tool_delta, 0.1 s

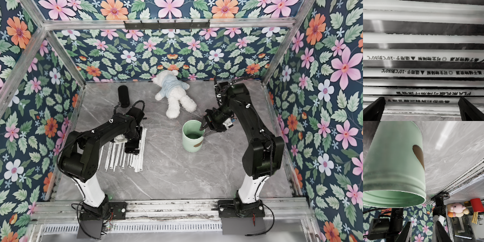R 90 741 373, -55 80 -24, 33 -5 -94, 30. L -240 920 388, 1 100 -1, 1 1 100, 96. Camera 941, -1 87 50, 100 1 0

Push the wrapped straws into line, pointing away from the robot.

R500500500 L472490501500500497500
